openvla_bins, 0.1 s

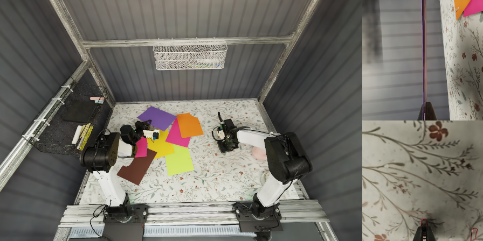R 258 174 878, -2 47 88, 97 -22 14, 5. L -195 7 898, 46 -62 64, -3 71 71, 0. Camera 821, -3 -62 -79

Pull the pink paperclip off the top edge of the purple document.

128 128 128 128 128 128 0 121 123 135 126 120 120 0
